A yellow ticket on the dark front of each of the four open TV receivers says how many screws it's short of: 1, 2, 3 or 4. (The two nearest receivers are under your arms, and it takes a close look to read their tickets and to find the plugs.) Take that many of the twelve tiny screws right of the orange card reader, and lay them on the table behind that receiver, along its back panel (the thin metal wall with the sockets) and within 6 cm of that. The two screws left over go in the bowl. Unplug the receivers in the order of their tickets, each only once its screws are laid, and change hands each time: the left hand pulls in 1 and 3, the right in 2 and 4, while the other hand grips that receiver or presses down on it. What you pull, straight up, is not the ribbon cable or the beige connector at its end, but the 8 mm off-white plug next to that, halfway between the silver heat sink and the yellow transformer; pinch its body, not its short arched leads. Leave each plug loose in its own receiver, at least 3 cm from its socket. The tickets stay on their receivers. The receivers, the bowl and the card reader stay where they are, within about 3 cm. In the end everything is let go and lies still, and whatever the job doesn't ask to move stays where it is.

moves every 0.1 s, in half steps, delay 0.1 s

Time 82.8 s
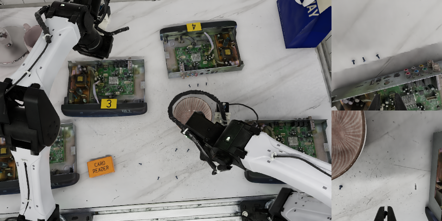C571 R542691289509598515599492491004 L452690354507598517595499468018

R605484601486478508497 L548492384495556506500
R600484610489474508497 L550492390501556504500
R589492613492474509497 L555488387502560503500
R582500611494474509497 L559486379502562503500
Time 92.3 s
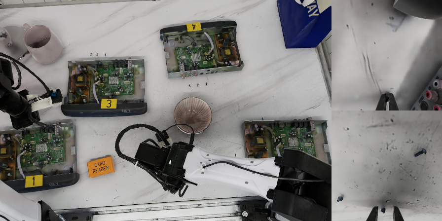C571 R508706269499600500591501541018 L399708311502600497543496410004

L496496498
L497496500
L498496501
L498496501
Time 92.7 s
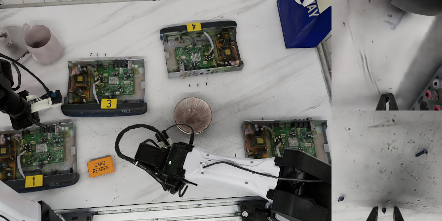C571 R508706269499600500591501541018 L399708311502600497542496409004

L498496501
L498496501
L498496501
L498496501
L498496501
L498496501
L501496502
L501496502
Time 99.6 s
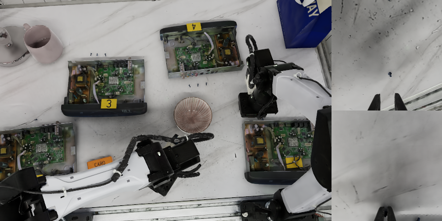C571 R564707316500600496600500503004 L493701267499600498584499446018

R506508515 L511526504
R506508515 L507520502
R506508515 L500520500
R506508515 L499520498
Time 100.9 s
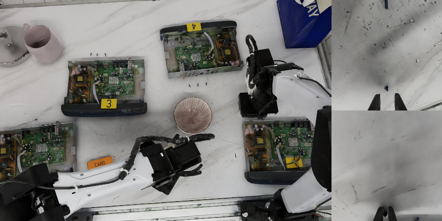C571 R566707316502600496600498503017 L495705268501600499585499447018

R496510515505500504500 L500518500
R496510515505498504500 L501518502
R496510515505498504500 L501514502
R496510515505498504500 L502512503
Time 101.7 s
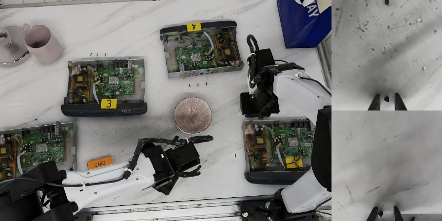C571 R566707316502600496600498503018 L495708268500600499585499447018

R496508515505498504500
R496510515505498504500
R496510515505498504500
R496510515505498504500
R496510515505498504500 L500502500501500502482
R496510515505498504500 L500500500501500502482
R496510515505498504500 L501500502501500502494
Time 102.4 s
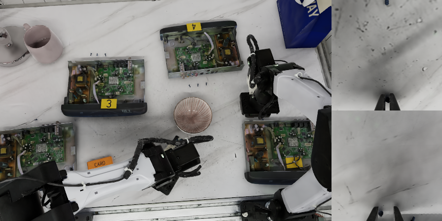C571 R566707316502600496600498503018 L495709268500600499585499447004

R496510515505498504500
R496510515505498504500
R496510515505498504500
R496510515505498504500
R496510515505498504500
R496510515505498504500
R496510515505498504500
R496510515505498504500
R496510515505498504500
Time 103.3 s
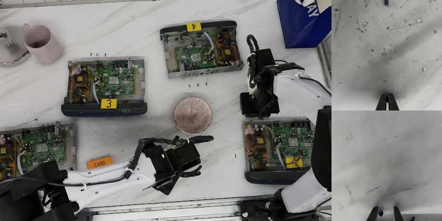C571 R566707316502600496600498503018 L495708268500600499585499447004

R496510515505498504500
R496510515505498504500
R496510515505498504500 L500492500
R496510515505498504500 L500484500
R496510515505498504500 L500454500501502494497
R496510515505498504500 L501422502501504492497
R496510515505498504500 L506380518501510484497
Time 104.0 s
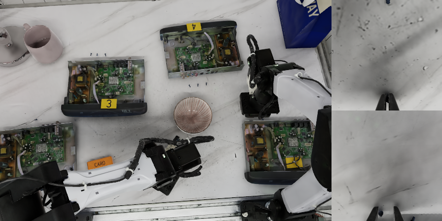C571 R566707316502600496600498503018 L494707268498600499585501447004

R496510515505498504500 L511346532500514477497
R500504510503498500500 L514360569504520475497
R502498506502498499500 L508390598503522478497
R502470506504502495500 L505438624504524482497
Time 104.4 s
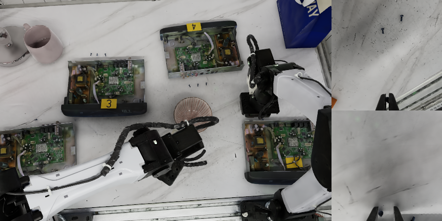C571 R566707316502600496600498503018 L499686279511599504582493443004

R502442506505506494500 L512470636505526484497
R492400503509516488500 L521492639504528485497
R480364500512524483500 L527494640506530481497
R449366478520530483500 L534486637509530478497
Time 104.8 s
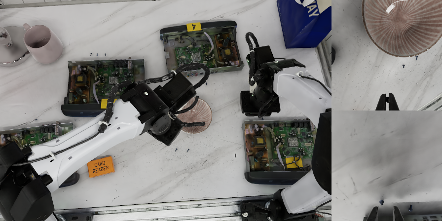C571 R564698316506600497600494498018 L500685303516599505578491438004

R428386454521534484500 L534480632510528477497
R407432425520538487500 L533484625510526477497
R395458419522542489500 L531490619509526478497
R388476424526546491500 L524508599507524480497
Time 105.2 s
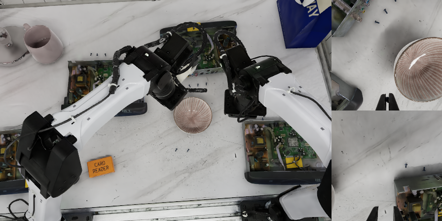C571 R546686307512599507599489489018 L505686326524596510572489431004

R388484424526548491500 L521522584506524481497
R397496432528550491500 L517544557508524481497
R398506444531552492500 L520558547514524479497
R419532465535550497500 L520556530516520478497
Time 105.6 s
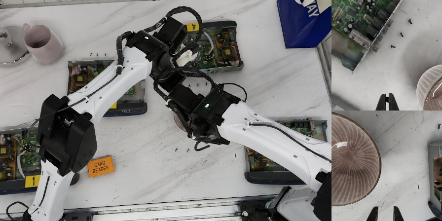C571 R526687292518597514596486475018 L506694336528595509565487425004

R437550479537548503500 L521554524517518480497
R464564499538542507500 L520538523516512481497
R478574511537536510500 L521524524514510482497
R487562520530528510500 L518512524511506484497
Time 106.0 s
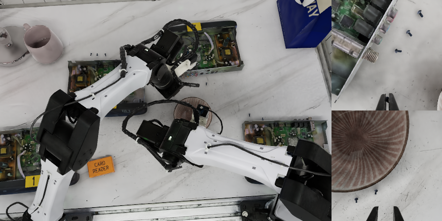C571 R519698286523595522589488457018 L506705336532594511561488422004

R485546524526520511500 L516508521506506485497
R482524526523512510500 L511506514505506486497
R487512522519508508500 L508504511503506488497
R492502519514504505500 L506498508503504490497
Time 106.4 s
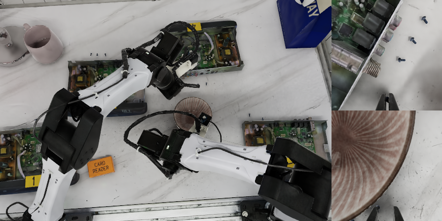C571 R518705287521594527586495449018 L507707338534593512560489421004

R495498516511502502500 L506494508503504490497
R498496514510500500500 L506494508503504490497
R500496513509500498500 L505494506503504490497
R501496512509500498500 L505494506501504492497
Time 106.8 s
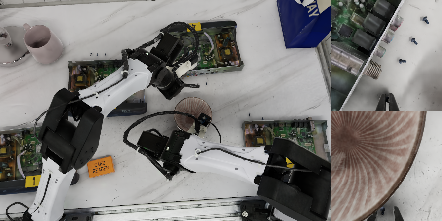C571 R517705288520594529585498448018 L508707338534593513560489421004

R503496510506500498500 L504492505501504492497
R502496506 L505490506502502493497
R501498504 L505492504
L503492500
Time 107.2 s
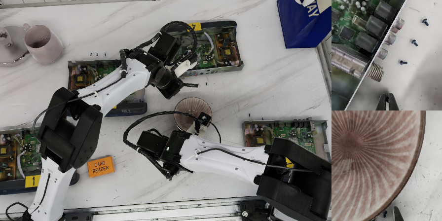C571 R518705289521593531585499448018 L508707339537592513559487420004

L502492499
L502492499
L500492500
L501490502
L501490502
L501490502
L501490502
L501490502
L501492502
L501492502
L501492502
L501494502
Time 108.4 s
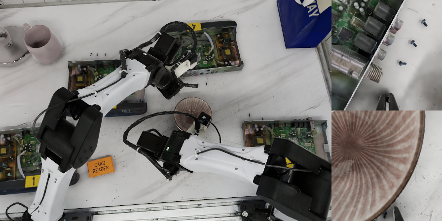C571 R518705289521593532585498448018 L508707339538592513559487420004

L500496500
hold
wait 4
R498500494500506500500 L498500501498500501515
R494500489501512502500 L498500501498500501515
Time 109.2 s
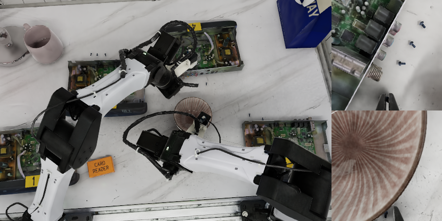C571 R517705289521593532585499448018 L508706339538592513559487420006

R494506489501510502500 L500500500500500500512
R497510490501508502500
R501512494
R502514496
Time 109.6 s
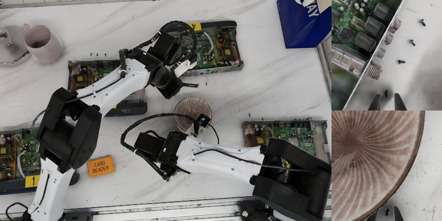C571 R517705288522592531583499445018 L508707338538592512559487420017

R500510497
R500508497
R500506497
R500508497
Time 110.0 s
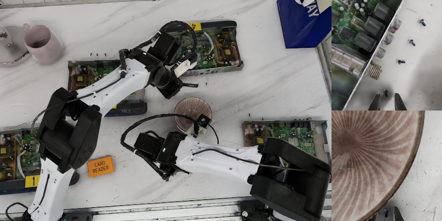C571 R516706288522592531583499444018 L508707338538592513559487420017

R500508497
R502506496
R504506495
R502504496
hold
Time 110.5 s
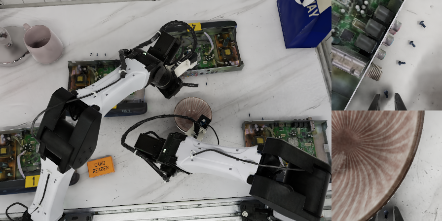C571 R517707288522592531583500444018 L508706339538592513559487420017

hold
R500500500500500500483
R502500499500500500483
R502500499500500500494
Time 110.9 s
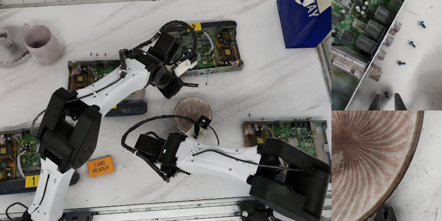C571 R517707288522592532583500444004 L508706339538592513559487420017

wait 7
R502492499 L500490500
R500484500 L500480500
R502466499496498501497 L485458494498494501500
R500448497491498502497 L470438487496488505500
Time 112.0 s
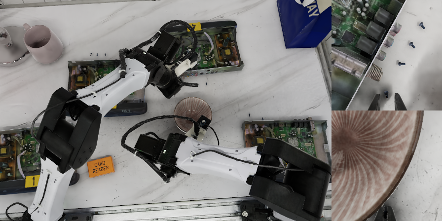C571 R517707288522592531583499444004 L508705339538591513559487420017

R497414502485496504497 L440416473494476509500
R492386509483496508497 L413410460492466513500
R498376527477494510497 L381434447486460515500
R510380537472494506497 L361464437480458517500
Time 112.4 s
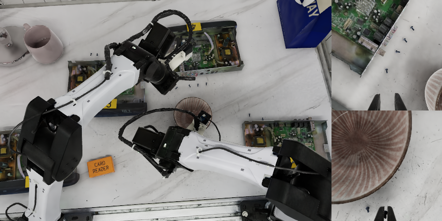C571 R514694289517595525583500444004 L500687336536591520568489427017

R523410560469490506497 L351500431476458518500
R525436576469486508497 L351520427476460518500
R524480579470482510497 L352526426478460517500
R516514578470480513497 L355522426478462514500
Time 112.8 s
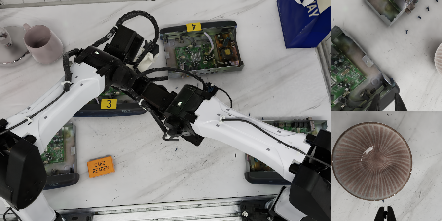C571 R518683302511598513582498443004 L477685326526595518581489443017

R505550556474478515497 L352516428480462513500
R494566542479480518497 L351516427480462513500
R483562528488482521497 L350520420478462514500
R480558517493484520497 L352520416476464515500
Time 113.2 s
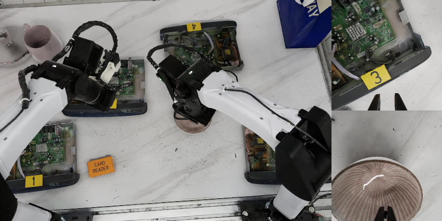C571 R521693308507600500586494449004 L454684317519596518592489462017

R482548516498488517497 L354522414475464514500
R483540518500492513497 L357520415475466514500
R487530520503496510497 L364522414474470512500
R489524518503498508497 L373522413476474511500
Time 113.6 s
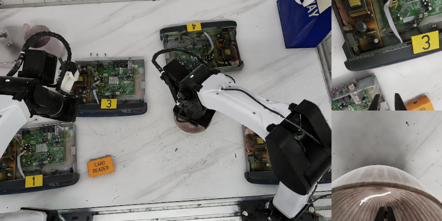C571 R519700308502600497588497453004 L430684308511598517598492484017

R490516517504498505497 L378522414474478509500
R493510518 L381524411474480509500
R495506516 L387530415476480508500
R497502512 L391540414475482506500
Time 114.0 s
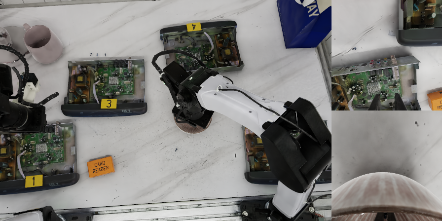C571 R519702309501600498588498453004 L407685298503599512600496504017

R497502512 L410550423474482502500
R498502511 L424556432476484501500
R498502511 L451558447476490498500
R498502511 L467556460479494496500
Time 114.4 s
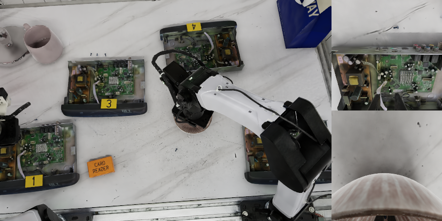C571 R519702309501600498588498453004 L394689290500600507599499516018

R499500508 L483546470482498496500
R498498507 L491538474485498496500
R496496505 L499532476486500495500
R495496504 L503528478486500495500
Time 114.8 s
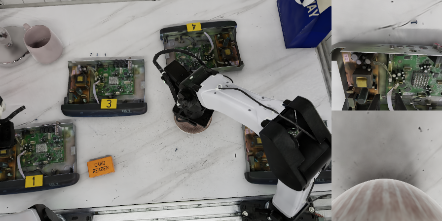C571 R519703310501600498588499453004 L391692289500600505598499517018

R495496504 L505526476486500495500
R495496504 L508526477486500495500
R497496502 L508526477486500495500
L509526476485500494500
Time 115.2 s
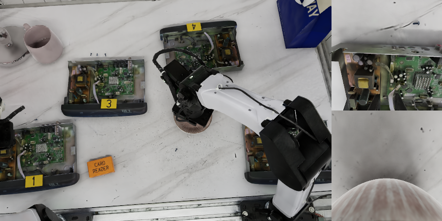C571 R518702310500600499588499453004 L391693289499600505598500517018

L509522478488500494500
L505512484492500496500
L504504489
L502500493
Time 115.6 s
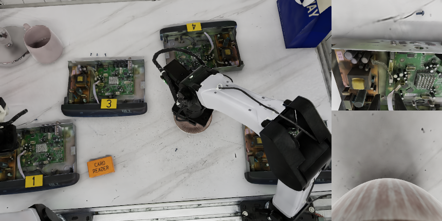C571 R518702310500600499588499453004 L392695287501600500598499517018

L502500496
L502500496
hold
hold
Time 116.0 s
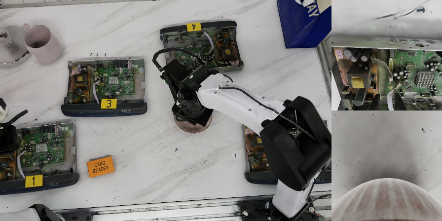C571 R518702310500600499588499453004 L392695286502600499598498517018

hold
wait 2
R500500500500500500515
R500500500498500501515
R500500500500500500512
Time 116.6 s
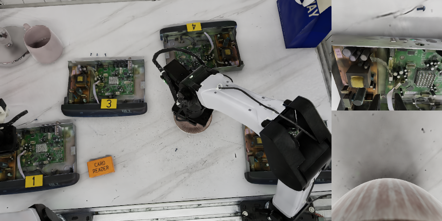C571 R518702310500600499588500453018 L392695286502600499598498517018

hold
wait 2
R502490499
R502480499
R502458499500500497500
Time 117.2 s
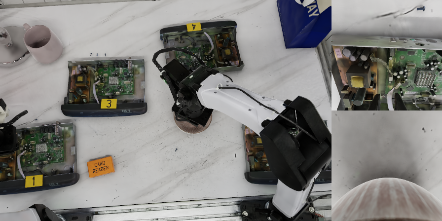C571 R518702310500600499588499453018 L392695286502600499598498517018

R502440499504500495500
R499412486508500491500
R497392470514500485500
R485396436518500484500
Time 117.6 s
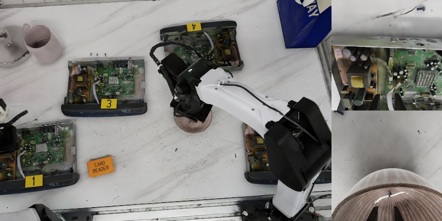C571 R517693310502600500588498453018 L392695286502600499598498517018

R474412412522500483500
R475462399522504483500
R477500402524508482500
R489548428526510485500
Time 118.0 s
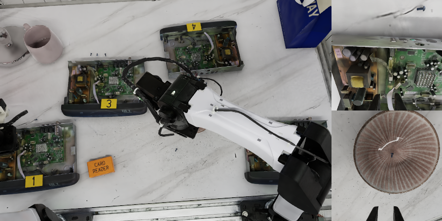C571 R508684295508599510591497458018 L392695286502600499598498517018

R497576452529512488500
R499582486529510496500
R495576506528510501500
R492560519522508503500
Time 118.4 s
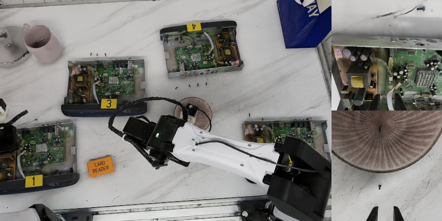C571 R509696287515597519590495456018 L392695286502600499598498517018

R493546518520504503500
R492528513514502502500
R498518507513500500500
R501512504509500498500
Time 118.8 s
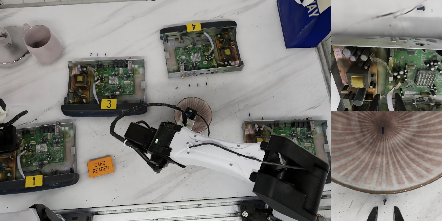C571 R507701289513596523589499454018 L392695286502600499598498517018

R507510502508500497500
R508510501506500495500
R510510500506500495500
R510510500506500495500
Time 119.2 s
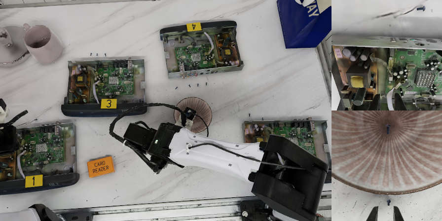C571 R507702289513596525589500454018 L392695286502600499598498517018

R510508500
R504504502
hold
hold
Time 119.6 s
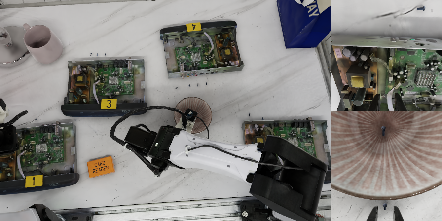C571 R508703289514595527589500454018 L392695286502600499598498517018

hold
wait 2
R500506497
R499512496
R498516494
